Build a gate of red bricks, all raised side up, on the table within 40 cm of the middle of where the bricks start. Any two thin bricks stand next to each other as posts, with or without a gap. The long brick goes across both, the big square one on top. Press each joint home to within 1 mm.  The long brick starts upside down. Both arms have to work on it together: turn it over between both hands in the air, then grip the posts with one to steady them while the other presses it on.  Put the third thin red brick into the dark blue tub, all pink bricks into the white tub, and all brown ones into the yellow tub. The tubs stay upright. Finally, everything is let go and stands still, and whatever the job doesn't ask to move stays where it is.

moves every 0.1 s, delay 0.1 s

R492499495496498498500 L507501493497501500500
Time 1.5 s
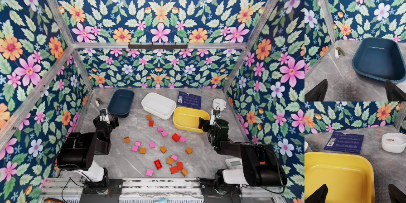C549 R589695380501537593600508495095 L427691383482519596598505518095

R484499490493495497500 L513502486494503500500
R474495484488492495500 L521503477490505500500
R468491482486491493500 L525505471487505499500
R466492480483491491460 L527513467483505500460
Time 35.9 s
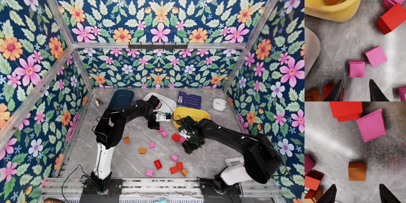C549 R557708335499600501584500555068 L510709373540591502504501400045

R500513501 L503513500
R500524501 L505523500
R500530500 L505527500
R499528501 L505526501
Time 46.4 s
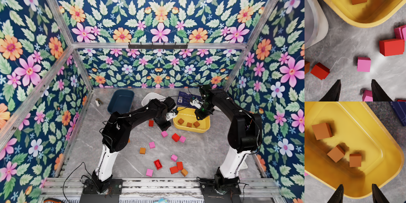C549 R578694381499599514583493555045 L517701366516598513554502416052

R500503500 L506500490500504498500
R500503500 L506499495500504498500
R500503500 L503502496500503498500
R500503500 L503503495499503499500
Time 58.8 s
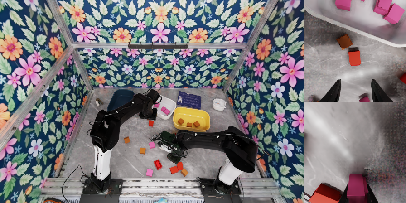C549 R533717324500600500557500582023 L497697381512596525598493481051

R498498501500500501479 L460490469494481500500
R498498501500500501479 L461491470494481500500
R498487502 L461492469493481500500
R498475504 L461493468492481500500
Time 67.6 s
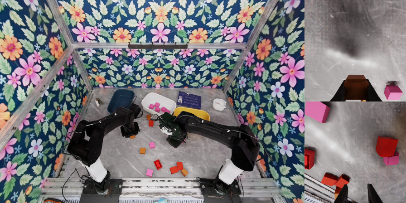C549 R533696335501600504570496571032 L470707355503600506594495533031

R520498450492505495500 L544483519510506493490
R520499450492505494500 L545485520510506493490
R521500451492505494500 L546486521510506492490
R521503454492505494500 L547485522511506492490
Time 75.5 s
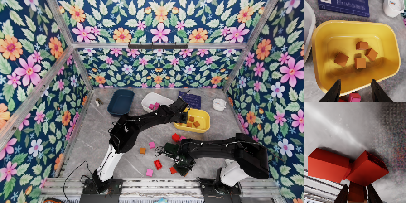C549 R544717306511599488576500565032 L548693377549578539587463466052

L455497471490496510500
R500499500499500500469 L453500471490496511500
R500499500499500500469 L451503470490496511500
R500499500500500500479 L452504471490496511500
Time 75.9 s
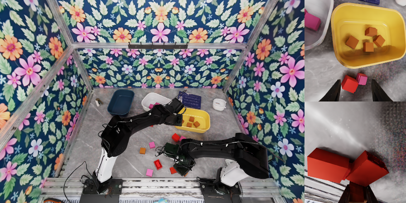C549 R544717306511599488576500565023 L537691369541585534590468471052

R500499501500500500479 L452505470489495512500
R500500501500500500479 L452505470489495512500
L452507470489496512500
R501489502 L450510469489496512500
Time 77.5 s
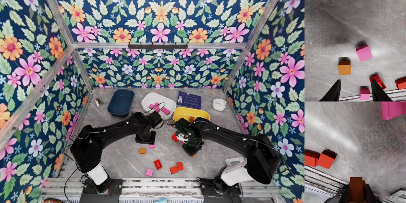C549 R555701325508599491579499561023 L493699339507600506599494485052

R520479538507494501490 L480519486495498505500
R520480537506495501490 L487518492497498503500
R520482537506495500490 L490514494498498502500
R520483538505495500490 L492509495498498502500
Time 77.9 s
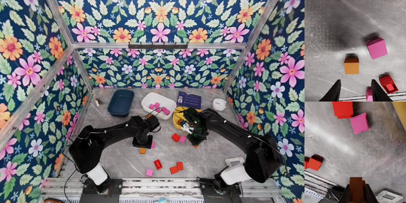C549 R561695337504600497579498561023 L488704335502600502599498486052

R520484536505495500490 L492505495498498503500
R520485538506496501490 L491505494497498503500
R520486539506496501490 L490505493497498503500
R519488538506496501490 L490505493497498503500
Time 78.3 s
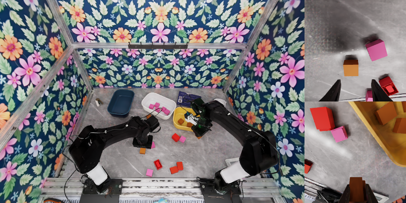C549 R568690350503600502579496561023 L488705336503600503599497486052

R519494540506496501490 L491504493497499503500
R519501541507496501490 L494502495498499503500
R517504541507496502490 L496501496
R515512541508497502490 L497501497
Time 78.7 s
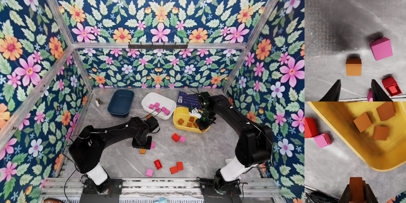C549 R575690361503600504579495561023 L487706335501600501599499488052

R513517541509497502490 L497501498
R511520539509497503490 L498501498
R507523533508497503490
R504524525507497503490
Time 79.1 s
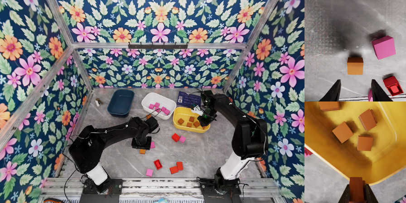C549 R581696370502600508578493562023 L486706334500600500599500488052

R501523518506498502490
R500520515505498502490
R500515514505499502490
R500513511504499502490
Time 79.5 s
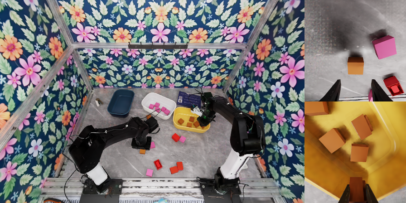C549 R582703374502599510578492563023 L486706334500600500599500488052

R500512508503499502490
R499512506502499502490
R499512505
R499512504
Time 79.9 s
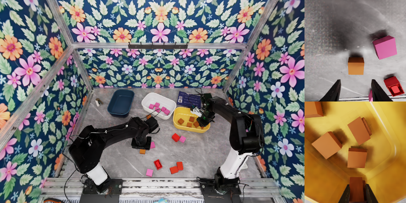C549 R582707376501599512577491563023 L486706334500600500599500488052

R499510504
R499507504
R499504504
R499503503
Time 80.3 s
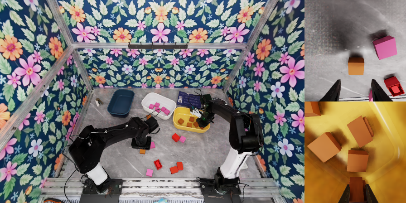C549 R582709376501599512577491563023 L486706334500600500599501488052

R499503503
R500502502
R500501502
hold
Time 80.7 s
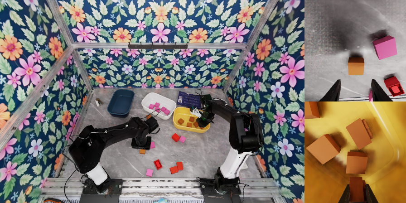C549 R582709377500599513577492563023 L486706334500600500599501488052

hold
hold
hold
R500500499500500500516 L501504501500500499509
R500500499500500500516 L500508501500500499509
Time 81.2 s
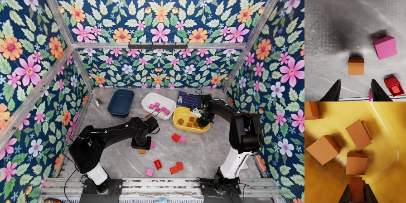C549 R582709377499599514577492563023 L486707334499600500599501488054

R500485499500500500514 L501508501
R500470500 L503505501
R500456495501503501523 L504502503
R500446492503505501523 L503502502
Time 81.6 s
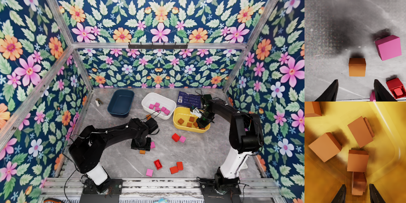C549 R582708376500599512577493563043 L485708334499600500599501488060

R500448488503506501512 L503501502
R501454475504511503500 L502501501
R502463465504516504500 L502501501
R502474465504516504500 L502501501
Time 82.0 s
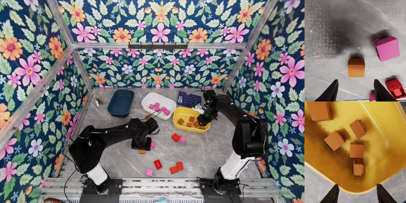C549 R582696373499599515581492559060 L485708334500600501599500488060

R502482461503518504500 L501511500
R501488460504520505500 L501521500
R501491465503517504500 L500522499
R501488465505518505500 L501521500
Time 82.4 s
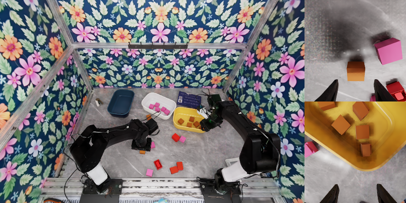C549 R583692360498599517589494545060 L485711334500600501599500488060

R501487465506520505500 L503517502
R500491467505518505500 L503514503
R500489467505518505500 L502510501
R501489466504519505500 L502505501
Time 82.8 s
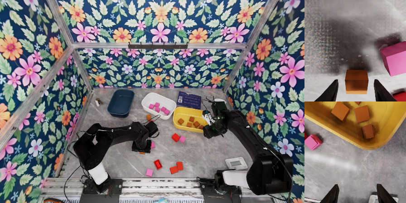C549 R583690349497598521595496530060 L485717334500600501599500488060

R501491467503517504500 L501502501
R501491471503515503500 L500502500
R500493482502510502500 L499502499
R500496490501506501500 L499502499
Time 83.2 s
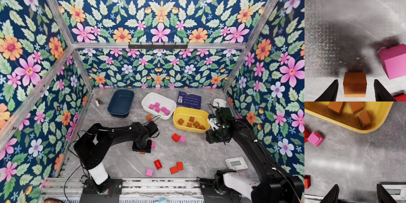C549 R584688340497597525599499515060 L486717334501600501599500488060

R500497495500504500500 L499502499499500501492
R500497497 L499501499499500501492
R500497497 L500500499499500500495
R500497498
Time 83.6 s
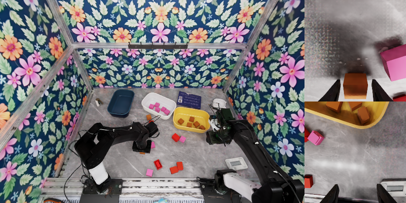C549 R584688339497597525599500511060 L486718334500600501599500488053

R500497499
R500497499
R500497500 L500499500500500500460
L500499500500500500460
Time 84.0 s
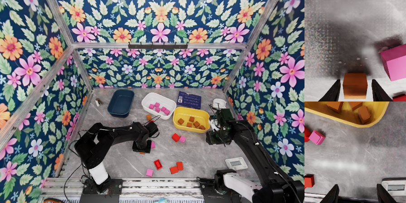C549 R583687338497597525599501510060 L486718334500600500599500488043

L500499500500500500468
L500499500500500500471
L501484501501501500471
L503469503501501500471
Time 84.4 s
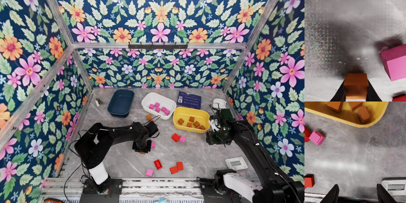C549 R583687338497597525599500510060 L486718334500600500599500488031

L505470504
L516469513505504497490
L522473517507507496490
L526475520508508496490
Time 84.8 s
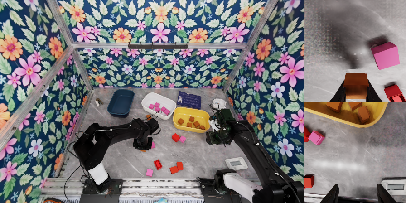C549 R584687338497597525599500510060 L487712335500600500599500488031

L530479524510509496490
L532485525510510497490
L531489525510510498490
L534489528511511497490
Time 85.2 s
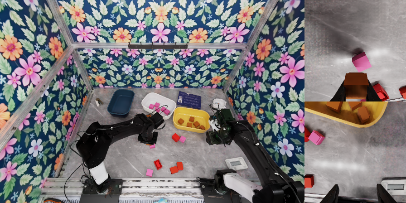C549 R584687338497597525599500510060 L497704343507599508598495479031

L537487530512511496490
L537487530512511495490
L539486532513511494490
L540486532513511494490
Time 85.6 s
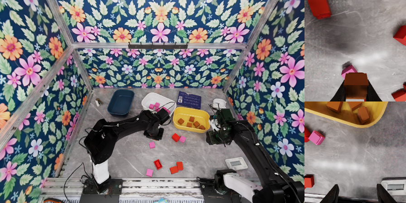C549 R584687338497597525599500510060 L506702350511598514595494469031

L539486531513511494490
L542485532514511494490
L542484532514511494490
L542485531513511494490
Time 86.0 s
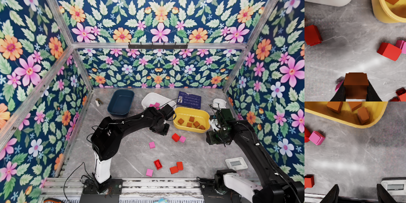C549 R584687339497597525599500510060 L515699358517596521591493459031

L542484532514511493490
L543484532514511493490
L542484531514510493490
L544485532514511493490
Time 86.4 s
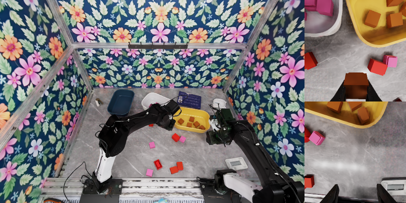C549 R584687339497597525599500510060 L525696367524593528586493450031

L545486532514511493490
L544487531514511493490
L545490531514512492490
L546493531514512492490
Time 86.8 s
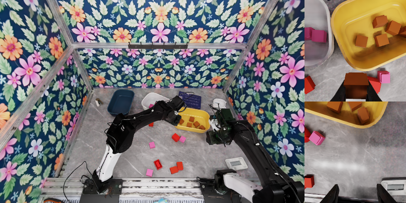C549 R584687339497597525599500510060 L535694375530589533581494442031

L545494530514512491490
L546499530514512491490
L545504529514512491490
L545505529513511490490
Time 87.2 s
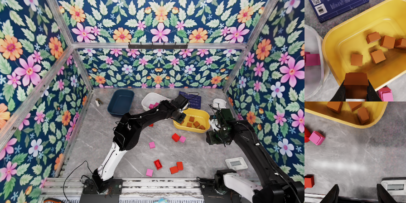C549 R584687339497597526599500510060 L545697383538584538574498432031

L538508523512509491490
L531508518510507491490
L527505514509506492490
L524503513508505492490
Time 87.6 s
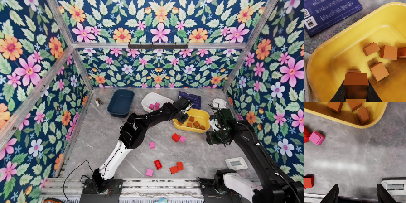C549 R584687339497597526599500510060 L553703388543581540568500427031

L521504511507504493490
L518503509506503494490
L516502507505502494490
L514502506504501494490
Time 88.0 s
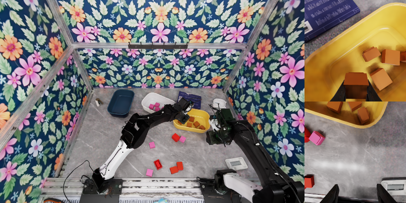C549 R584687339497597526599500510060 L555706390546579541566501425031

L513505505504501495490
L512509504503501495490
L510510503503501496490
L510508502502501496490
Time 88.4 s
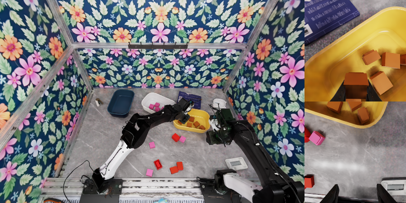C549 R584687339497597526599500510060 L556707391547577542566501425031

L510504502502501496490
L510501503503501496490
L510501503503501496490
L510501503503501496490
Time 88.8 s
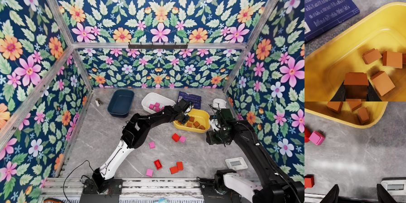C549 R584687339497597526599500510060 L556708391548577542566501425031

L508502502502501497490
L506502501
L503501501
L502499500
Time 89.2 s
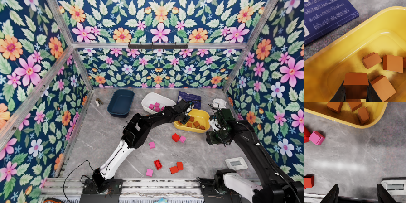C549 R584687339497597525599500510060 L558709392549575543566500425031

hold
hold
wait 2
L499499499500500500516
L499499500500500500516
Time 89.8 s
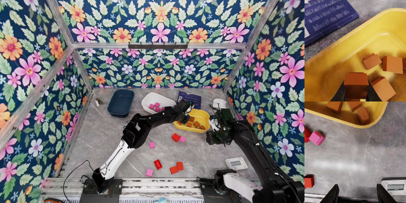C549 R584687339497597525599500510060 L558709392550575544566500425031

R500500500 L499484499500500500514
R500501499 L500467499
L500462499
L495453492499498500500
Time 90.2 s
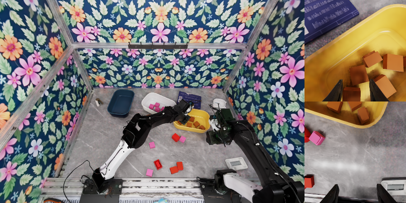C549 R584687339497597525599500510060 L558708392549576543566500424045

L487451483496497502500
L482449476495495503500
L479447469494493502500
L476452464494492502500
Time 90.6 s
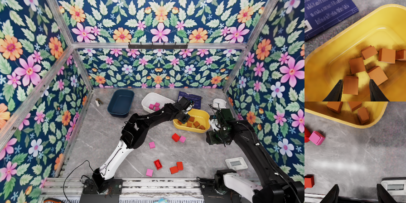C549 R584687339497597525599500510060 L555704389545580539566499425045

L471463461492491504500
L467477460491490506500
L465485461490489506500
L464488460490488507500
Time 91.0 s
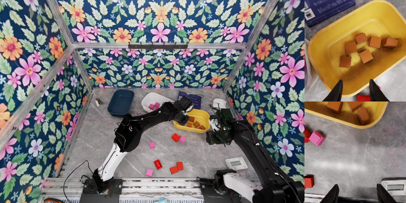C549 R584687339497597526599500510060 L550695378541584536570496429045

L465486461490488506500
L466484461491488506500
L466485461492489506500
L465487461491489506500
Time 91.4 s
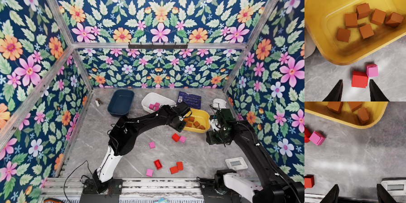C549 R584687339497597526599500510060 L540696364531591527577493436045

L464489460491488506500
L464489461491488506500
R490501506502499501500 L465490460491488507500
R480502512503498501500 L466490460491489507500
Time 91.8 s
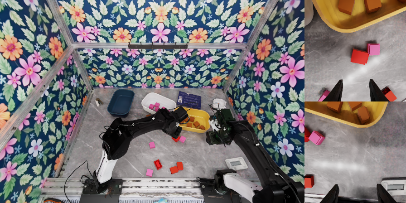C549 R583687338497597526599500511060 L531697352522595520583492444045

R473503517503499501500 L465491459490489507500
R470505522504501501480 L463492458490489507500
R468505526505502501480 L463492458489489507500
R467503529506503501489 L464492458490489507500
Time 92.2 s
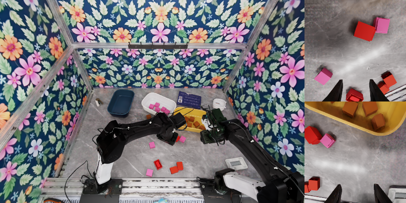C549 R575689341495596527599501517051 L523698342515598513587493451045

R466502532507503502500 L464492457489489507500
R464499534508503502500 L464493456489489507500
R463496536509503503500 L463494456489489507500
R461494537510503503500 L463495456489489508500
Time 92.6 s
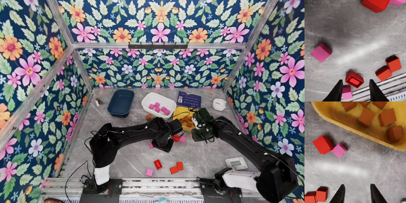C549 R563693347494596529598500520040 L514699329508600503591494460045

R461495537510503503500 L463495456489489508500
R462496536509502502500 L464496457489489508500
R461497536509502502500 L465499460489490508500
R461497536509502502500 L467502462490490508500
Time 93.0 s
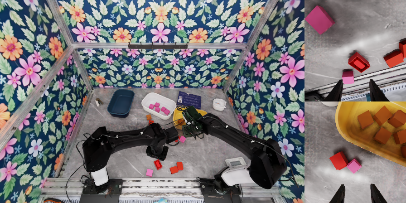C549 R551694355492594534598501522040 L506701317502600493595496468045

R461497534509502503500 L469505465491491507500
R460497534509501503500 L476507474494493506500
R460498535509501503500 L485507484497495503500
R460498535509501502500 L492508493499496501500
